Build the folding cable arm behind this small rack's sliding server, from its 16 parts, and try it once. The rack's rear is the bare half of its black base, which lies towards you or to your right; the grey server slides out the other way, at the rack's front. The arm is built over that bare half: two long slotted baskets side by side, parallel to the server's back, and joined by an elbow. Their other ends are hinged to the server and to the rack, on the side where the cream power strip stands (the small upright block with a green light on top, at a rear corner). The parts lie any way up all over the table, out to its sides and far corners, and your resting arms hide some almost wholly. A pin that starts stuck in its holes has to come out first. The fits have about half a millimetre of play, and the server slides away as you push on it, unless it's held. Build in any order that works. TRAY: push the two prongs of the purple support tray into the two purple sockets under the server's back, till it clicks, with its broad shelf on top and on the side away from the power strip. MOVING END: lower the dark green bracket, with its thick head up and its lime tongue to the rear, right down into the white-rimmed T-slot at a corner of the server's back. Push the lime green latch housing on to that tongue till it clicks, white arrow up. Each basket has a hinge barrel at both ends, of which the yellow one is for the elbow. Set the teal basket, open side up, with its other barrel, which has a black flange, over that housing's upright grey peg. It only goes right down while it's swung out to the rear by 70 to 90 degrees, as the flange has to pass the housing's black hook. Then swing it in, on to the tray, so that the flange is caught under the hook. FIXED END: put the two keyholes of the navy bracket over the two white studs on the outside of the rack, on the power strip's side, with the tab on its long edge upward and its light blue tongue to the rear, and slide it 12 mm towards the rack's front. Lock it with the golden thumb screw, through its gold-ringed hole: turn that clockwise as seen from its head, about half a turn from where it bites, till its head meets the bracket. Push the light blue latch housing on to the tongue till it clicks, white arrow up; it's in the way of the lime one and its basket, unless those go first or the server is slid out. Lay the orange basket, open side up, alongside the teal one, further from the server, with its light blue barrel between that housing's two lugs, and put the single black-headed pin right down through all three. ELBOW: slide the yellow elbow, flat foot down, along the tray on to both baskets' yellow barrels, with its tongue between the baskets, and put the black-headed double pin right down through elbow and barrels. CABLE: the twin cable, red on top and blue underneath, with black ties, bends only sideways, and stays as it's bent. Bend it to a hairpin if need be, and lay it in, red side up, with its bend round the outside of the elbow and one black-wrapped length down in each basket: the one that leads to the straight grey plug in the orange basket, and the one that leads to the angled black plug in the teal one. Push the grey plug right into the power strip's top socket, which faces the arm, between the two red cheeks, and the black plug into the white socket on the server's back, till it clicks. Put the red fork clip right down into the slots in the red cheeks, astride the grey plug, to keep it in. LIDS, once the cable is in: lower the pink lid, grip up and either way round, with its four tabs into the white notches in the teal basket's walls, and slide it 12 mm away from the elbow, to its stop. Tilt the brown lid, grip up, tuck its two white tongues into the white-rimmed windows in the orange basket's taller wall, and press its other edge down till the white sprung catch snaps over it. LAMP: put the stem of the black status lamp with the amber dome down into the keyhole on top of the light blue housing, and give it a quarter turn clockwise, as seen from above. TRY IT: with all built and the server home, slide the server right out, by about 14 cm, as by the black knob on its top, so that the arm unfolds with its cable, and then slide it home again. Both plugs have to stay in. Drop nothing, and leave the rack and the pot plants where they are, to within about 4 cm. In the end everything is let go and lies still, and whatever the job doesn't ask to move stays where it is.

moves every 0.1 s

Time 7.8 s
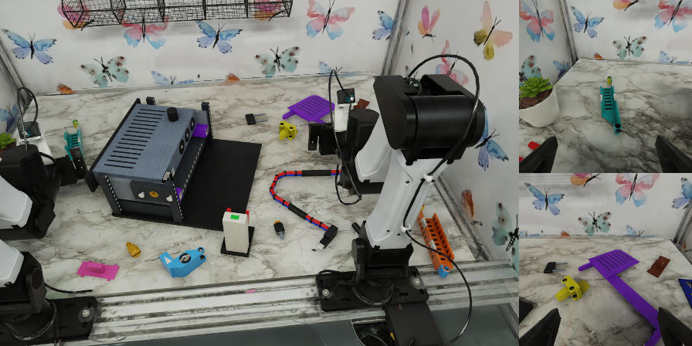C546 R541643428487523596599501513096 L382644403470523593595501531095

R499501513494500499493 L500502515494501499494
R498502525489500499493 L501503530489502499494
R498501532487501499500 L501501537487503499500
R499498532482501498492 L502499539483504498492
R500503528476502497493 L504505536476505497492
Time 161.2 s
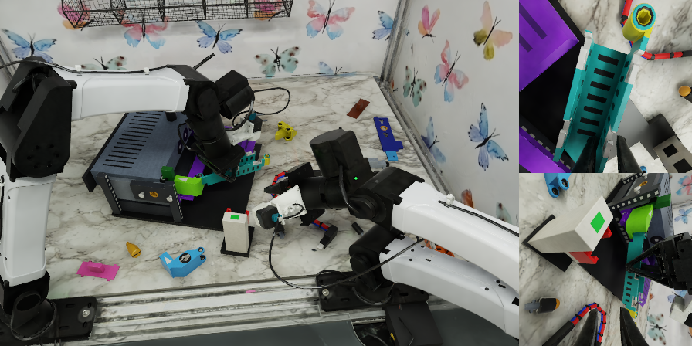C546 R504643370429557543469421553023 L481651392517598512569497428021

L501494501502504499500
L501494501
L499496501
L499497500
hold
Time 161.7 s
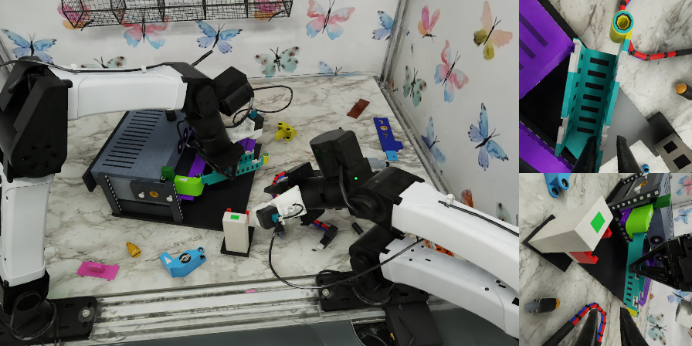C546 R504643370429557543469421553023 L481649392518597513567498426021

hold
hold
L499502500
L499502500
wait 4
L499502500499499501480
L499502500499499501480
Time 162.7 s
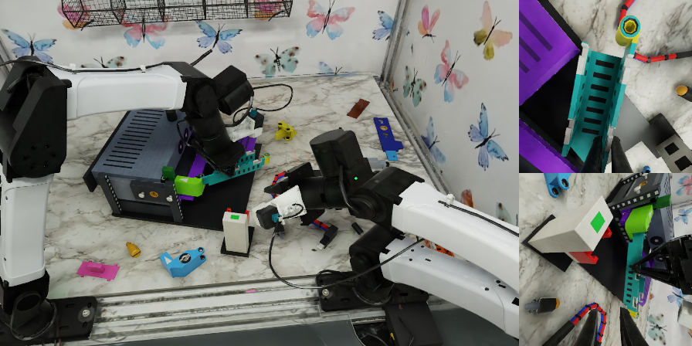C546 R504643370429557543469421553023 L482648393520597515566498425008

L499502498499499501491
L493505494497497504495
L491505495497497504500
L492505495497497504500
L492505495497497504496
L492505495497497504496
L492505495497497504496
L492505495497497504496
L493505495497497503496
L492505495497497503496
L493504495497497503496
L493505495497498503496
L493504495497498503496
L493504495497498503496
L493505494496498503496
L493504494497498503496
L493504494497498503496
L496503495499501501496
L497501495501503500496
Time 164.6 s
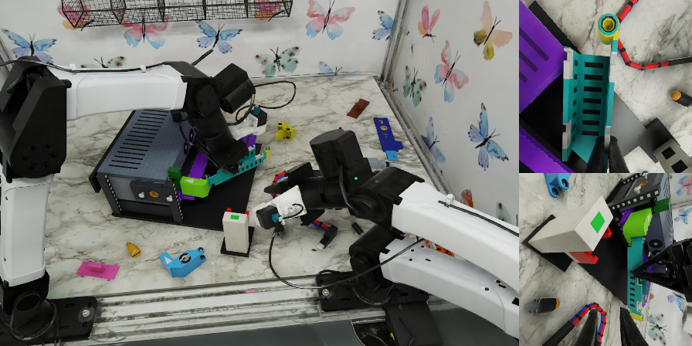C546 R504643370429557543469421553023 L484648394522596516565498424005

L499500496503506498496
L500498497505508497496
L501499496504508497497
L505499492501510497497
L508499491500510497497
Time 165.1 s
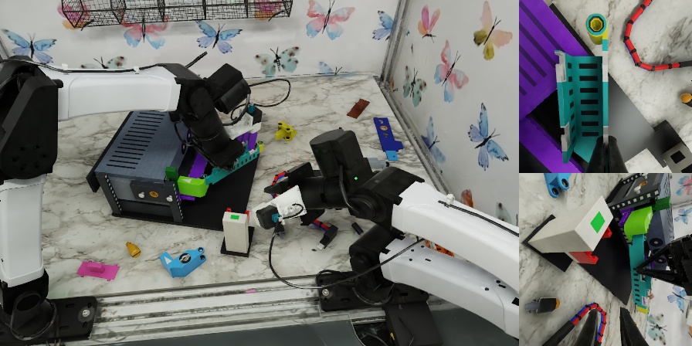C546 R504643370429557543469421553023 L481647396521595522568502426004

L509500491499510497497
L509499491499511497498
L509499491499511497497
L509500491499511497498
L508500492499510497498
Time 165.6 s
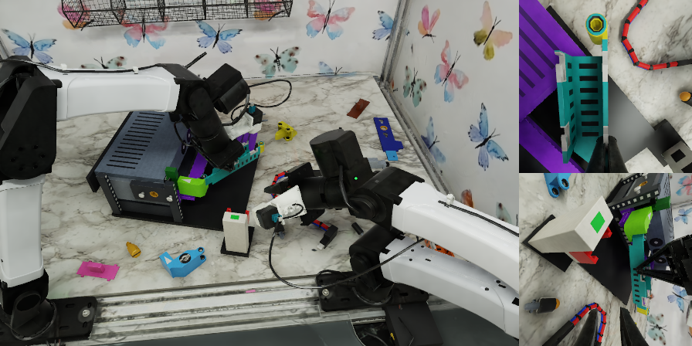C546 R504643370429557543469421553023 L481647395522595522565502424004

L507500493499508497498
L506500494499505498498
L506500495499504498498
L505500495499502498498
L505500496
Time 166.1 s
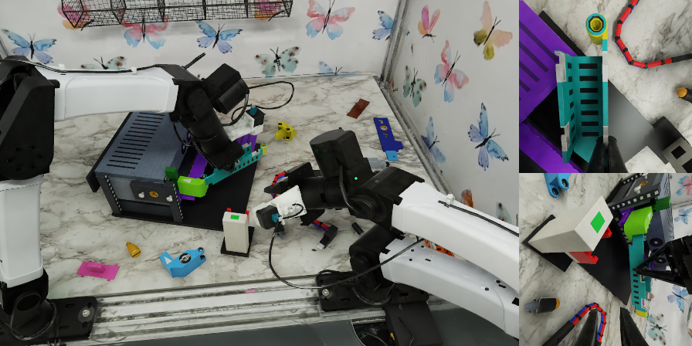C546 R504643370429557543469421553023 L482647395524595521562502421004

L505501496
L505501496
L504501496
L504501496
L504501496
L505501496
L504501496
L504501496
L504501496
L504501499498494499498
L503501502498488499498
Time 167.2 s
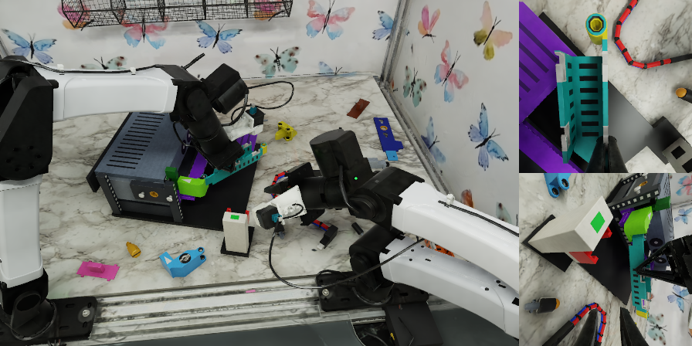C546 R504643370429557543469421553023 L482647395525594522562502422004

L502502505498482499498
L502502507498478500497
L502502508498476500497
L502503507497475500497
L501503507498475501497
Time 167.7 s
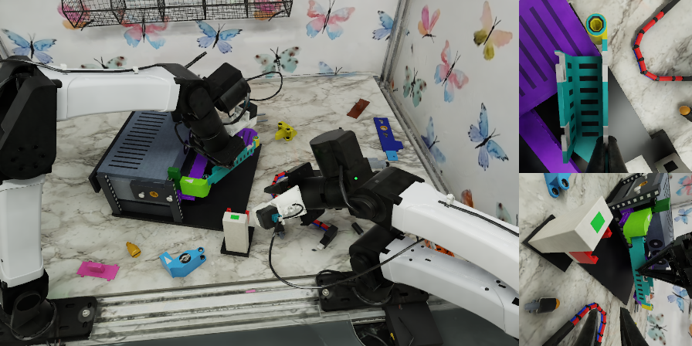C546 R504643370429557543469421553023 L481647397520595526578500438004

L501503506498475501497
L500503506498475501497
L500503505499475501497
L498503505499475501497
L498503504499475502497
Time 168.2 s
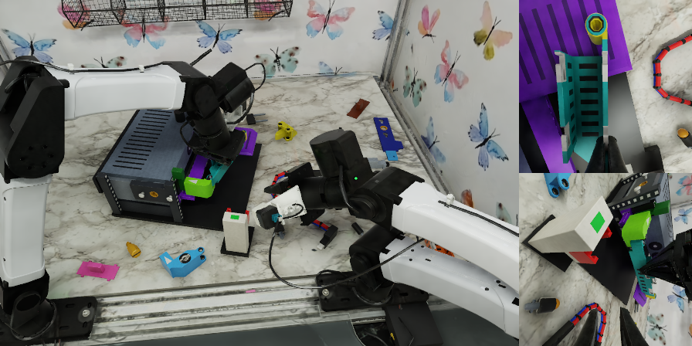C546 R504643370429557543469421553023 L479647399512595529593499463004

L497504504499475502497
L497504503499476502497
L498504502499483502497
L501503501499489501497
L504503500500494501497
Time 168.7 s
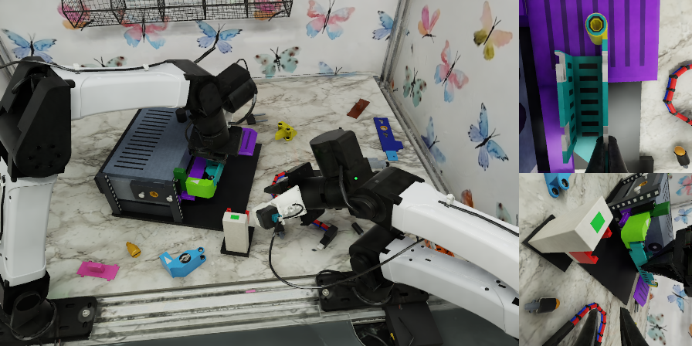C546 R504643370429557543469421553023 L476647400505595530599501484004

L506503499500497500498
L507503499
L507503499
L507503499
L507504499
L507503499
L507503499
L507503499
L507503499
L507503499
L504503499
L502502500499500501498
L499502500
L497501500499499501497
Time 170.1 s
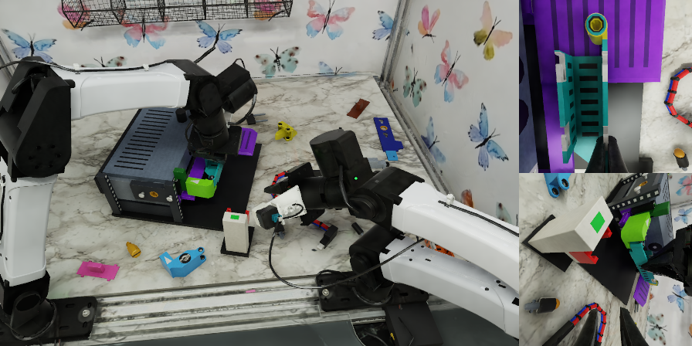C546 R504643370429557543469421553023 L476647400504595530599501486004

L497501500499499501515
L497501500499499501515
L497501502500499501512
L502494518508498498500
L504492525511498497500
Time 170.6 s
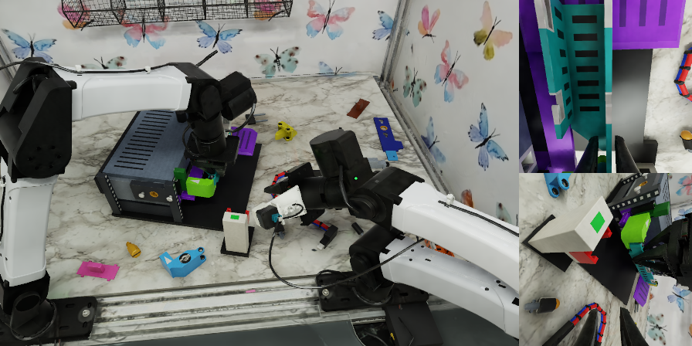C546 R504643370429557543469421553023 L474649393501598520599502484017

L505492524511498497500
L504492521510498498500
L502493516507499499500
L501495511505499499500
L501496508
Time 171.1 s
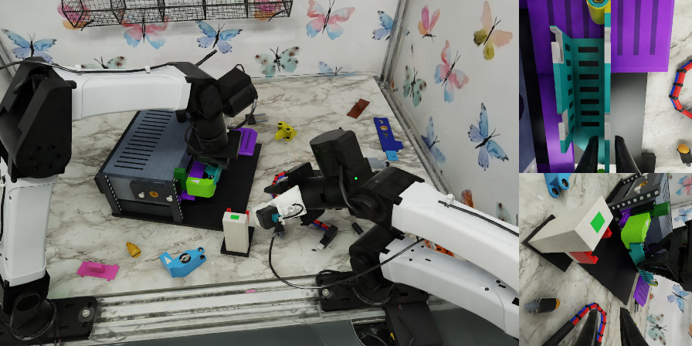C546 R504643370429557543469421553023 L475648398502596528599502486017

L502497504
L501497501
L501498500
hold
hold
